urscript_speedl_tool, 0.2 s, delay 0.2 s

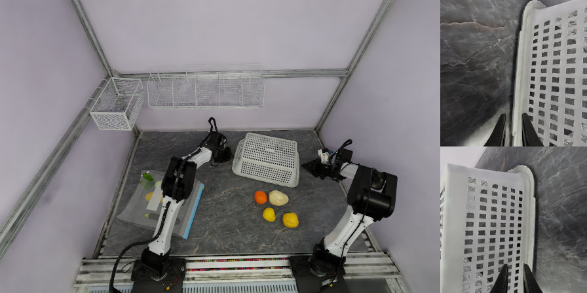R 443 826 557, -51 63 59, 70 70 -15, 18. L 62 857 640, 60 72 35, 80 -59 -15, 18. Camera 886, 0 77 64, 100 0 0

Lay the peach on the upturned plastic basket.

speedl(in_tool([0.003, -0.002, -0.002, 0.00, 0.00, 0.00]), a=5) # right
rq_move(205) # right
speedl(in_tool([-0.002, -0.003, 0.005, 0.02, 0.01, -0.01]), a=5) # left
rq_move(203) # left
